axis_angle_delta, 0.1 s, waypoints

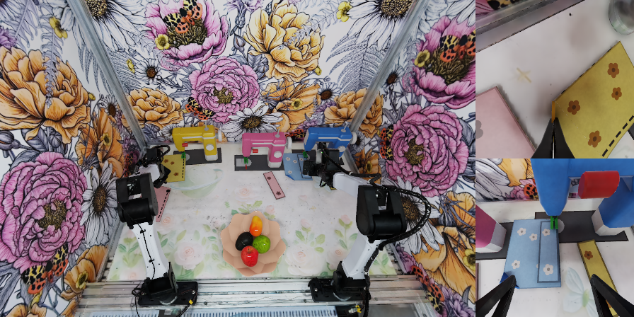R 497 -312 104, 75 -3 -66, -5 -100 -1, 94. L 490 436 22, 43 22 -88, 80 -54 26, 3. Camera -136 68 912, 64 -2 -76, -2 -100 0

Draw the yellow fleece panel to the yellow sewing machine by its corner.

right position: 0.0 0.0 0.0; rotation: -1.00 0.08 0.05 0.2; gripper: 9.4
left position: 0.1 -0.1 -0.1; rotation: -0.09 -0.44 -0.89 0.4; gripper: 2.4
